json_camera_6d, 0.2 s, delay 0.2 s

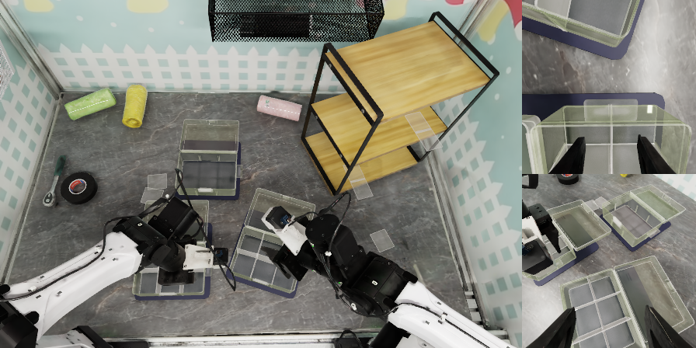R 32 134 721, -63 -14 77, 60 -71 36, 64. L -164 219 806, 22 46 86, 2 88 -48, 49. Camera 863, 4 -47 -88
{"right": {"position": [0.032, 0.134, 0.721], "rotation": [-0.496, -0.686, -0.533, 0.600, -0.714, 0.361], "gripper": 0.064}, "left": {"position": [-0.164, 0.219, 0.806], "rotation": [0.975, -0.123, -0.186, 0.019, 0.877, -0.480], "gripper": 0.049}}

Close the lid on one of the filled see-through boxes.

{"right": {"position": [0.039, 0.203, 0.730], "rotation": [-0.561, -0.577, -0.594, 0.366, -0.816, 0.447], "gripper": 0.065}, "left": {"position": [-0.164, 0.201, 0.776], "rotation": [0.971, -0.148, -0.185, 0.040, 0.872, -0.488], "gripper": 0.050}}
